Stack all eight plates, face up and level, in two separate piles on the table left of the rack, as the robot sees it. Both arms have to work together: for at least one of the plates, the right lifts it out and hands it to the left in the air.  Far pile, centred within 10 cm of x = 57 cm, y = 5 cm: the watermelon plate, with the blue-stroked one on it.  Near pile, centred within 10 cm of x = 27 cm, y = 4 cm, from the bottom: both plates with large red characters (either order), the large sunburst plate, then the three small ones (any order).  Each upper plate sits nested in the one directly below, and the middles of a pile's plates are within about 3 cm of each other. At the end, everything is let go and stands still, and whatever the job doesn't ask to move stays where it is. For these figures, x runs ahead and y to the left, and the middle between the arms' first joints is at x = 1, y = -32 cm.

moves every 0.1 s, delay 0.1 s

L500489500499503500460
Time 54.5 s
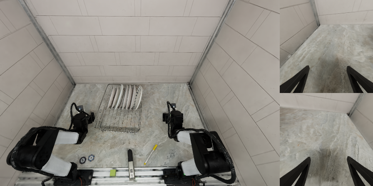C550 R564688361515552584599486491091 L398687358464542583593514534091

L501478500498507499460
L505455500497514499460
L508437502496520499474
L527434500492527499484
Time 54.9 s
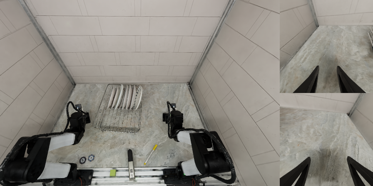C550 R564688361515552584599486491091 L398682357468544584595513529043

L544443493487533499500
L565469484482535500500
L576487478480535500500
L584497475481533500500
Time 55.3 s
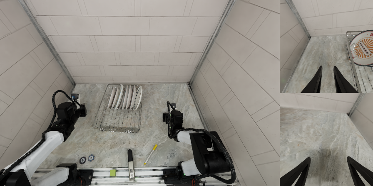C550 R564688361515552584599486491091 L406656359489544589599511506027

L581494475484530500500
L578486477488527500500
L576481479491526499500
L570487487491523499500
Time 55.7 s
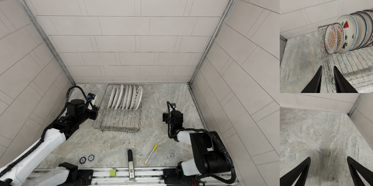C550 R564688361515552584599486491091 L434654352519558579595509470027

L564494493491520499500
L545504503494513499500
L530508510497507499500
L514504509499503499500
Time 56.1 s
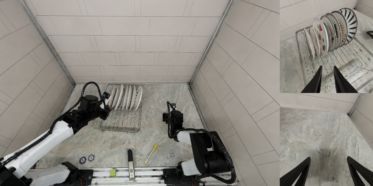C550 R564688361515552584599486491091 L456653349537565566585505447027

L508494510502501498500
L506485508505500496500
L506482508505500496500
L506483507505500496500
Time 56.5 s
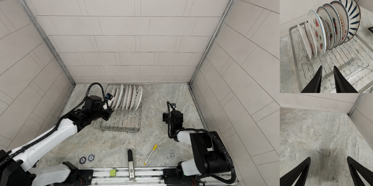C550 R564688361515552584599486491091 L457657350537568563584504446027

L505484507505500496500
L505486506504500497500
L503491504503500498500
L502494502
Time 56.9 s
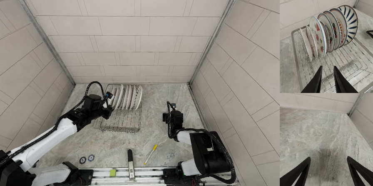C550 R564688361515552584599486491091 L458655351538566565584504447027

L501498501
hold
hold
L504504509
L507508519500500499500
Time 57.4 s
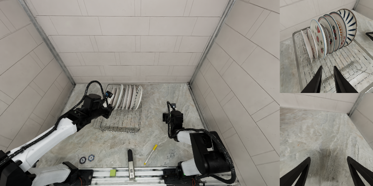C550 R564688361515552584599486491091 L459653352539564566585504447027

L511512528499500498500
L512515532499499497500
L513516532
L512516532
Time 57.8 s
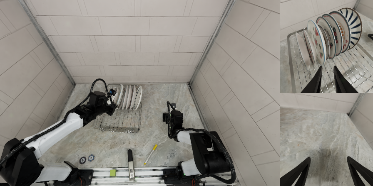C550 R564688361515552584599486491091 L463657359540565565584502446027

L512516529
L512516526
L507510518
L503504510
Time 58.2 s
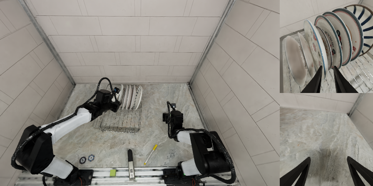C550 R564688361515552584599486491091 L467662367540565565585501447027

L500500504
L500500503
L499501502
L499501501
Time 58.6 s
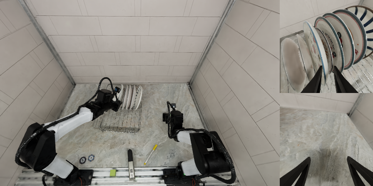C550 R564688361515552584599486491091 L468663369540563566585501447027

L499502501
L499502501
L499502501
L499502501
L499502500
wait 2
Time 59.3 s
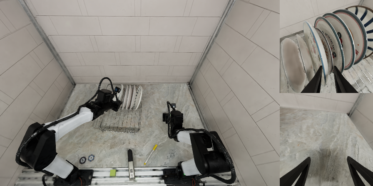C550 R564688361515552584599486491091 L468663369540563566585501447027

hold
L493501504500500498491
L488500507500500495491
L489501507500500495494
L495503503499501496500
L499504500499500497482
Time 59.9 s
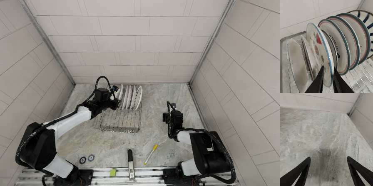C550 R564688361515552584599486491091 L466663371543562566585497447018

L498503499500499498482
L494503501501497499494
L494503500500497498493
L493498500500498495493
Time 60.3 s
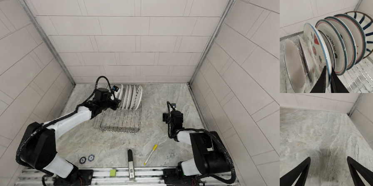C550 R564688361515552584599486491091 L467662371546561564583495445007

L490492500500498493493
L493480500500498493493
L497469499500498493493
L505455498501498495493
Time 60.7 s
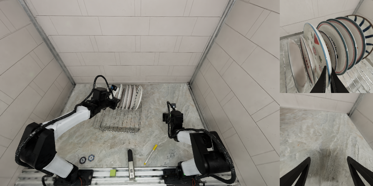C550 R564688361515552584599486491091 L466661371548560564583491446007

L511442497502498496493
L517428496506500496494
L521415498511501496494
L524403499516502496494
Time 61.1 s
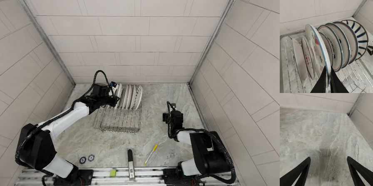C550 R564688361515552584599486491091 L466654370546565560586485450007

L524396498520503495494
R496487500500501501460 L520394498521504496494
R492475499500503502460 L515397498522503498494
R485448500502506504460 L497403505522506505494
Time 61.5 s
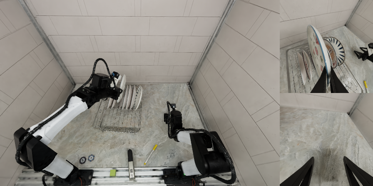C550 R564688360515553583599486492062 L474631370550558564583488446006

R478425503504509505475 L482410514523508513494
R476415500503512506485 L459438522521511524494
R478419494499515506500 L439463527519513531494
R473433486496517506500 L428498522517514536494
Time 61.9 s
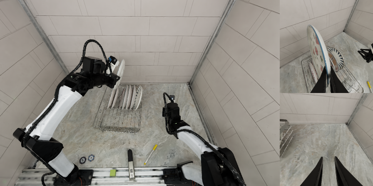C550 R554663363514546587599492488028 L469609376548554569580505440006

R467444480494519506500 L429522516514516538494
R453464474494520505500 L441539506513518535494
R445481472494521505500 L452543499514520531495
R441504470495521503500 L457535497518521527495
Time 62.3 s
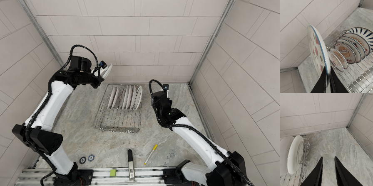C550 R538642361517547587598501480028 L444622383533567567571528436006

R442514469497522502500 L458516503525521525495
R443515470500522502500 L457501512532521523495
R442511472503522503500 L455498519534521524495
R457520489504520502500 L455503521533521525495
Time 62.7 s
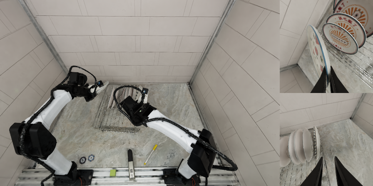C550 R510645354523554581595504470028 L427653378525580555552537423006

R473531504505519501500 L455510521530520526495
R500533515504515498500 L455515521529520526495
R514525522505511497500 L454518523528520527495
R516508516505507498500 L455519527527519527495
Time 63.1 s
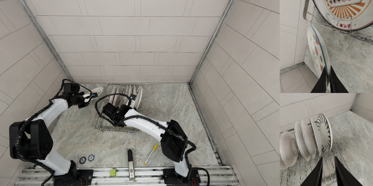C550 R493657353532556577590508457028 L407672377515578560529555422006

R512499510506504498500 L456523529525519527495
R507495504505502496500 L467514527523517522495
R506496500504501495500 L476502526521515519495
R507495499503501494500 L490485523519512513495
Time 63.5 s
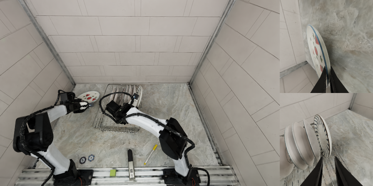C550 R496659357534555576587512453028 L393688378508576565509564424006

R508495499503501494500 L499481518516509508495
R507496498502501494500 L504478515514507505495
R505497498501500496500 L505477514513506503495
R503497498 L504476514512506502495
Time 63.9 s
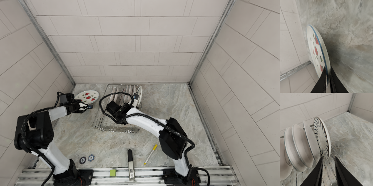C550 R497658357536552578587510452028 L389690381505573569499569427006

R502498498 L504476514512505502495
R502498498 L504477513512504502495
R501498499 L503479512510503502495
R500498499 L502481510508502501495
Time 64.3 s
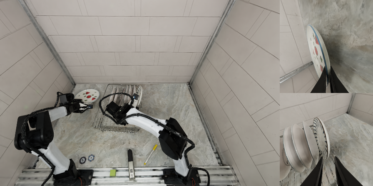C550 R497658357537551578588508453028 L390689382507570571496571430006

R500497499 L501483508507501501495
R500497500 L500485506505501501495
R500497500 L500488504504500501495
L499491502
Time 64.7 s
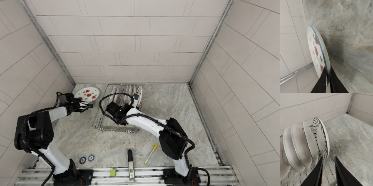C550 R498658357537551578588508453028 L390687384508567574495574433006

L499493501
L499496501
hold
hold
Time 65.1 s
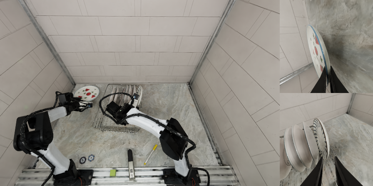C550 R498658357537551578588509453028 L390684384507565576494576435006

hold
R501507507500498501500 L499510497500502499495
R502513514500495502500 L499519495500504499495
R505517522500495502500 L500527493501506498495
R504516529500496504500 L499535492500506497495
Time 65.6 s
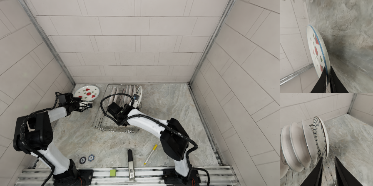C550 R498659357536551578589507455028 L391684384508564577493577437006

R501513530501497505500 L499536494499505498495
R499512527501497505500 L501535496498503498495
R495510518500497504500 L502528497497502498495
R493508512500498503500 L503522497497502498495
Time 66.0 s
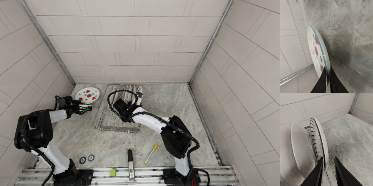C550 R503663365535551579589508455028 L390690383512562578491578439006

R492508507500498503500 L502520498496502498514
R493508505499498503500 L502522497494502498509
R493509504499499502500 L502524496492501498506
R494509504 L501529492488500498500
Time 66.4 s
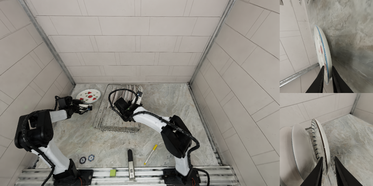C550 R502663366534550580590509456028 L390688384513559580489581442016

R495509503 L501532484485499497500
R496509503 L501535476483499497500
R497507502 L501535467482499497500
R499503502 L500532461482499496500
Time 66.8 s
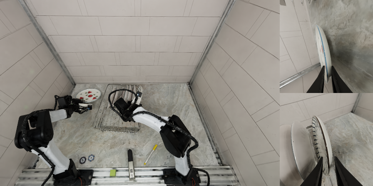C550 R502665367533551579590510457028 L390687385513558581488582443015

L500525460483498496500
R500498501 L501522461484499496500
R499498501 L504527467484499495500
R499498501 L505538469481499495500
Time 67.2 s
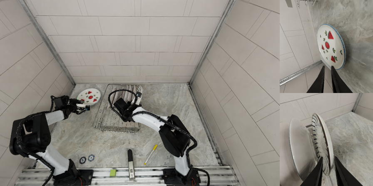C550 R501666367532552579590509457028 L388682382512557581487582444015

R500498501 L506552469478498493500
R500498500 L505557469477498493500
L505557469477498493500
L505557469477498493500
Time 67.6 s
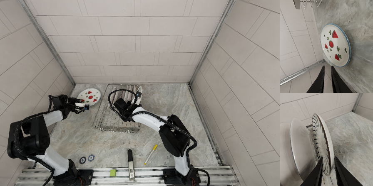C550 R501666367532552579590509457028 L388678381512554583485584447015

L505553471478498494500
L504545476481498494500
L503534481485498496500
L502522486489498497500
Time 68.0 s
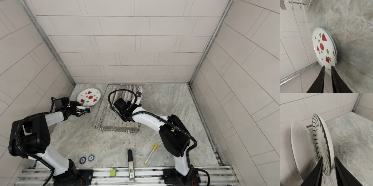C550 R501666367532552579590510457028 L389686377513562577488579439015

L501512490492499498500
L501507493495499499500
L500504496497499499500
hold
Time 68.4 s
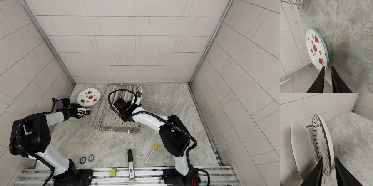C550 R501666367532552579590510457028 L390692374514568571491573432015

hold
L500498501
L500498502
L500498502
L500498502
L500498502
L500498502
L500498502
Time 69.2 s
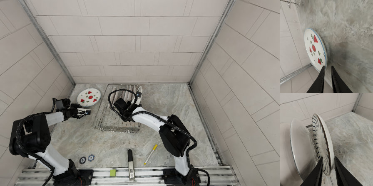C550 R501666367532552579590510457028 L390692373514569571491572431015

L499498502
R501499500500500500472 L507488501504503498528
R501499500500500499472 L514478500506506496528
R500499500500500499489 L527461499511510492515
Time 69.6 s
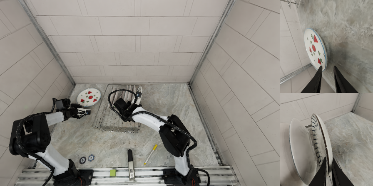C550 R502666367533551579590509457009 L390692373514569571492572431034

R497499500500499499492 L538445497515514489500
R494496500500499496492 L546435495518517487500
R492493500500499493492 L549434494518518485500
R491488500500499491492 L552439492517519485500
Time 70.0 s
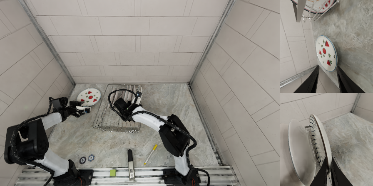C550 R502665367535551579590507456008 L397678373525558577492581442042

R490483499501499490493 L552442491516519485500
R493471499502499492493 L551444489515518486500
R497459498503499493493 L549444488515517486500
R504444498505499495493 L548448485514515488500
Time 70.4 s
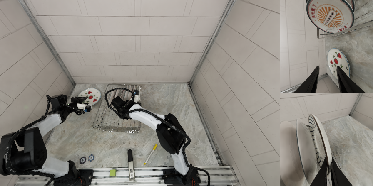C550 R500664367538552577590498457008 L408665373541545579495588453042

R510433500507501498493 L546452483513514489500
R517422500515503500493 L544456482512513490500
R524412499522505502493 L542458483512512491500
R530401497531506503493 L538463486510510492500
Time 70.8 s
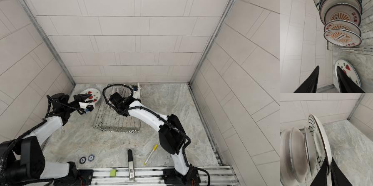C550 R501655367539552576591490460007 L421652369555531578500593463042

R535390496539509503493 L536467488509509493500
R535383498539508509493 L532471490509507494500
R533382499534506513493 L530473490508506495500
R525388501521501522493 L524478493507505496500
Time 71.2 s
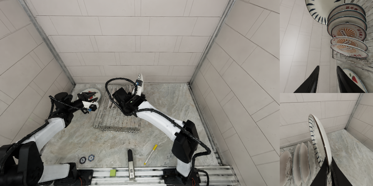C550 R507632366536538585592500461007 L433644367564521574504595470042

R519394501510495528493 L518480496507503497500
R505414504501489534493 L512485500506501499500
R491443503494484535493 L510487502505500499500
R467494509486480532493 L508490503504500500500
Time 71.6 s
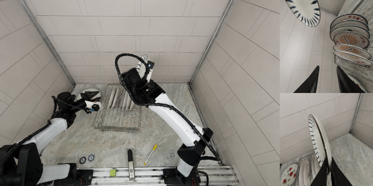C550 R512605367525536590591522465007 L438641366567517572505596472042

R446534517481477530493 L507490504504500500500
R430559522479475531493 L506491505504500500500
R421559523481474535493 L506490506504500500500
R421545523486476539493 L505489506505500500500
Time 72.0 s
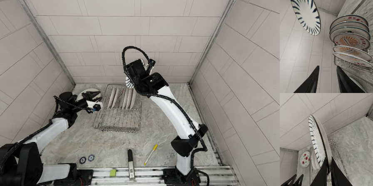C550 R502615371497561579588539473007 L440641367567517572506596472042

R419527527492478543493 L505487505505500500500
R431504528499484540493 L504487504505500500500
R440488527504487536493 L504487504505500500500
R456478518508490527493 L503487504505500500500
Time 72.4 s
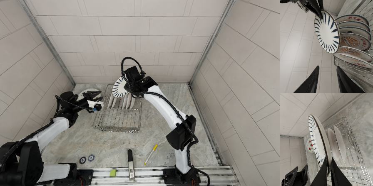C550 R486637375469573561579555474007 L441641367567517572506596472042

R468472513509493521493 L503487503505500500500
R477468511511495516493 L503487503505500500500
R481463512512497515493 L503487502505500500500
R482463513513497514493 L502488502504500500500
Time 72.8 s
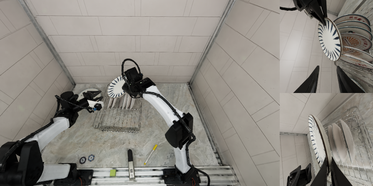C550 R481640376460572556575561475007 L441641368567516573506596473042

R483463513513498514493 L501492501
R484464513513498513493 L500496500
R487466512512499511493
R490468510511499509493
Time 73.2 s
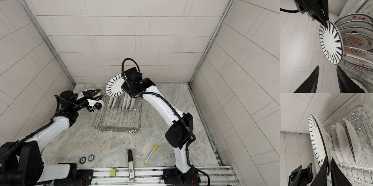C550 R479639377456570557573565477007 L441638368567514573506597476042

R493471509510500508493
R495475507509500506493
R496478506507500505493
R498482503505500504493
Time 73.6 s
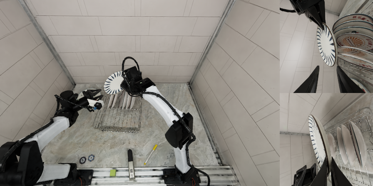C550 R477635379453564560569569481007 L441638368567514573506597476042

R500486501504500502493
R501488499503500502493
R501490499
R501494500
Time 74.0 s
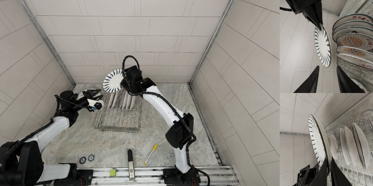C550 R476632380451561563568572483007 L441638368567514573506597476042

hold
R499505500
R499507500
R500507500
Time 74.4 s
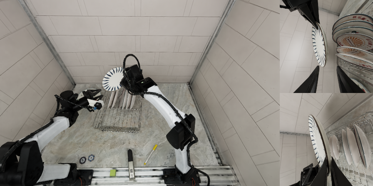C550 R477629380450559564567573485007 L441638368567514573506597476042

R500507501
R500507500
R500506500
R500506500
R500506500
R500506500
R500506500 L507500507502500501500
R500506500 L513499515505500503500
R500505500 L519500522505500503500
R500504500 L519502529505499502500
R500503501 L516504529503498502500
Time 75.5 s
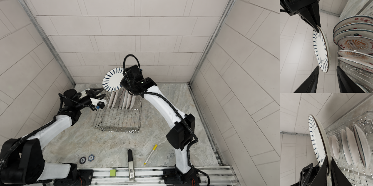C550 R477630380450559564567573484007 L446638371568513572505597478042

R500503500 L514504528503498502500
R500503500 L508501520503498501500
R499503500 L502500514503498501500
R500503501 L499501509502498501500
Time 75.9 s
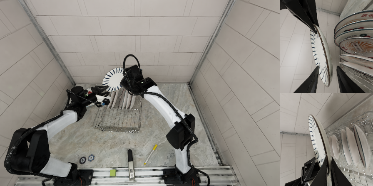C550 R477630380450559563567573484007 L451639377568513572504598478042

R500503501 L498501508
R500502501 L499501507
R499502501 L499501507
R499502501 L499502506
